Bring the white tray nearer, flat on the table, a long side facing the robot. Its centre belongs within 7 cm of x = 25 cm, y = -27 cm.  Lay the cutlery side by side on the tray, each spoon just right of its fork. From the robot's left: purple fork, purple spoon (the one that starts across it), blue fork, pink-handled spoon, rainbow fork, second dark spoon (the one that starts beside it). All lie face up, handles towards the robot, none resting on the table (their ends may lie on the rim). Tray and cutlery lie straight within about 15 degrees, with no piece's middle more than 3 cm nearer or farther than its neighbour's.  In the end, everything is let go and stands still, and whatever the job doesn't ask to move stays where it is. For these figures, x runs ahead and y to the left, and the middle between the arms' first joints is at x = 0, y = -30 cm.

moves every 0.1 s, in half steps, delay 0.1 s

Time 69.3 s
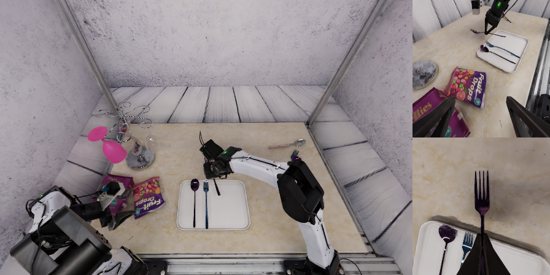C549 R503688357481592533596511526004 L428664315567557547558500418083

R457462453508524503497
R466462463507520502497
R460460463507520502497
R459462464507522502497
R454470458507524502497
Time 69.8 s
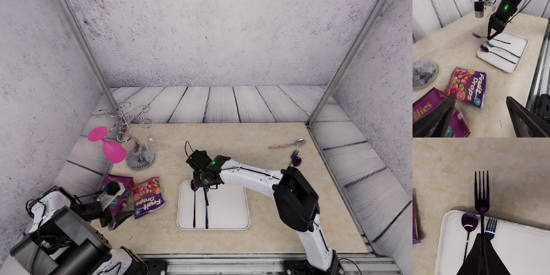C549 R492684347480591536598514517004 L428664315567557547558500418083

R466486463504520499497
R466500458502520496497
R466504458502522493497
R460500456503524495497
R470496465503520495497
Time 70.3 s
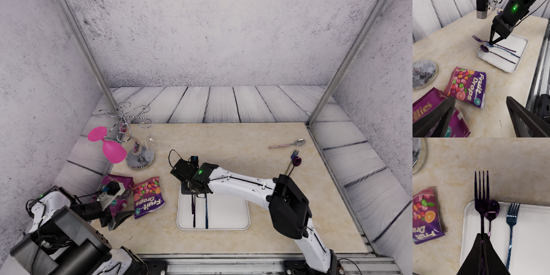C549 R481683338480591537598518509004 L428664315567557547558500418083

R480520467503518495497
R490538477505518493497
R497546487505516493497
R502546499506512492497
R504538507509508495497
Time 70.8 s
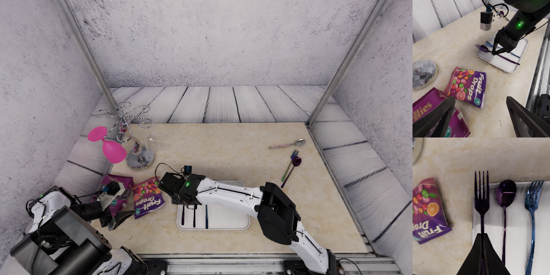C549 R474689330483592536598518501004 L428664315567557547558500418083

R506536510509506495497
R511536509509504495497
R511534509508504494497
R512532508508504494497
R511528509508504494497
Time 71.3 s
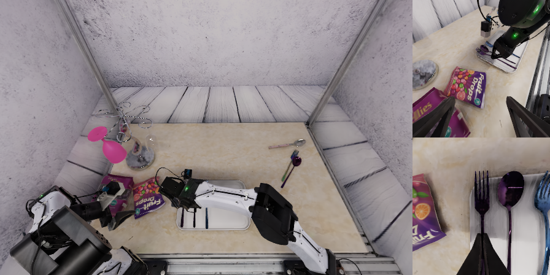C549 R474694330482591537598519500004 L428664315567557547558500418083

R512528508506502492497
R512528508508502491497
R515528508508502491497
R516524507508502491497
R516518507508502491497
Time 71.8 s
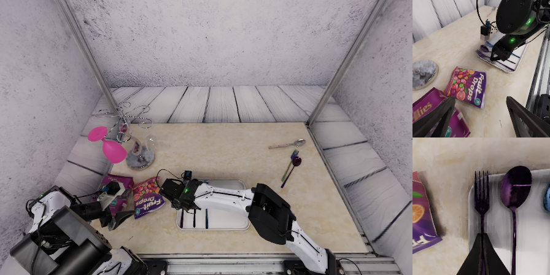C549 R474697330482591538598520499004 L428664315567557547558500418083

R514512507506502492529
R514512507506502492529
R515512505506502492519
R515512505505502490500
R513510502503502492500
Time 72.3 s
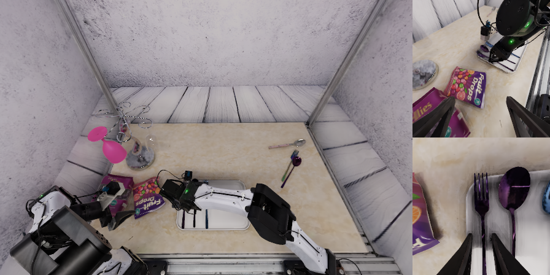C549 R475698331484590540598518499032 L428664315567557547558500418083

R507506499
R507506499
R507504499
R504504499
R504504499
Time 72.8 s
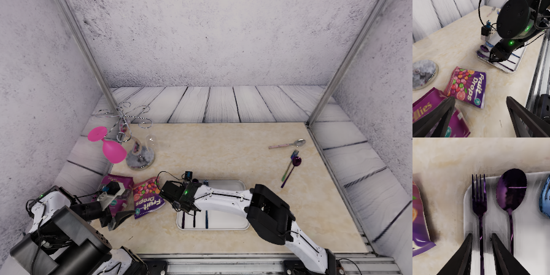C549 R475698331485590542599517499032 L428664315567557547558500418083

R502504499
R502504499
R503504497
R502502499
R502504499
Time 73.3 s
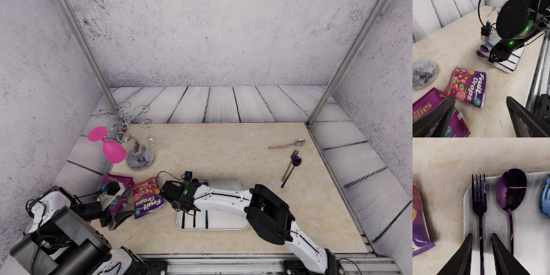C549 R475698331485590541599517499032 L428664315567557547558500418083

R503504497
R502502499
R502502499
R502502499
hold
R502502499
R503502497
R502502499
R502502499
R502502499
R500502497
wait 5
R502478499
R502454499
R500438500
R490420503502498506500
R481416508505498512500
R479416510506498513500
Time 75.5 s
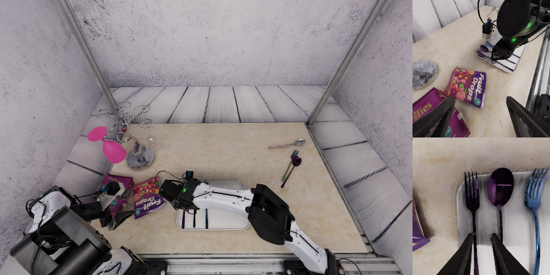C549 R478695330492592538600510498032 L428664315567557547558500418083

R502418524509506513500
R527416540512512514500
R529416543513514515500
R545416556514520517500
R549418563517522517500
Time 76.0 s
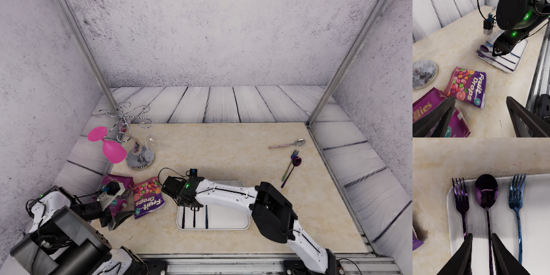C549 R484694331497593536600506494032 L428664315567557547558500418083

R557426567521524516500
R538428560523520517500
R536430564523520517500
R537428565524520519500
R550430571526522518500
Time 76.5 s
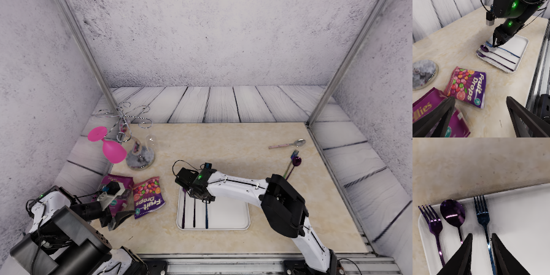C549 R499693339505593537598503479032 L428664315567557547558500418083

R537428565524520516500
R537428568527520516500
R540430568527520516500
R554434570526522515500
R543430566526520515500
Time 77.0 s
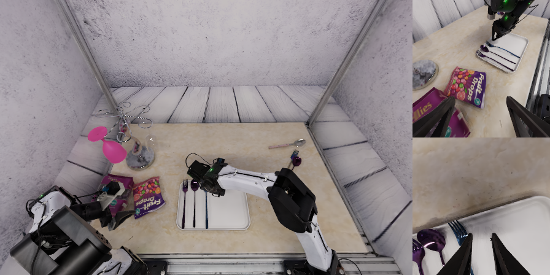C549 R512693346512591539594502467032 L428664315567557547558500418083

R543430569527520513500
R544434567527520513500
R555436571528522511500
R545436565526520512500
R547434568528520511500
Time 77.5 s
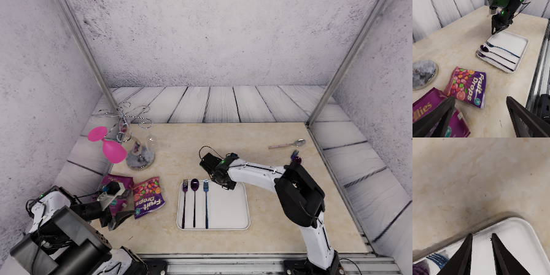C549 R524694354518590539589502455032 L428664315567557547558500418083

R549434566528520511500
R560436570529522509500
R550434565528518508500
R552434566528520508500
R553434568529520507500
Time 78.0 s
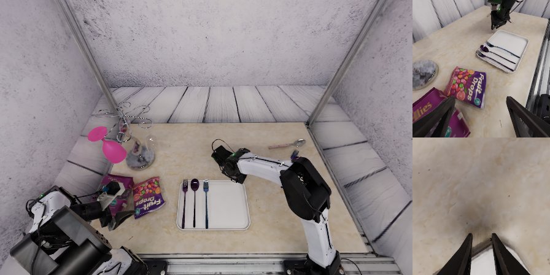C549 R536694361525589539583501444032 L428664315567557547558500418083

R561436571529522507500
R552438566529518507500
R554440567528520505500
R557444567528520502500
R567446572528522502500
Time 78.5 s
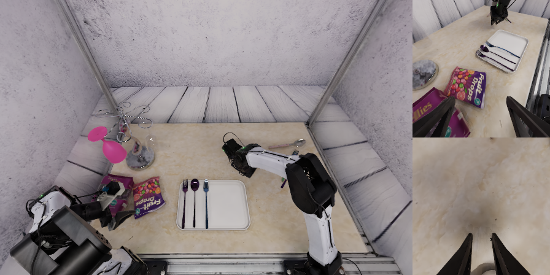C549 R549693369531587538574503433032 L428664315567557547558500418083

R556446568528520502500
R557450573527520501500
R556452575527520501500
R566456580526522499500
R558460568526518499500
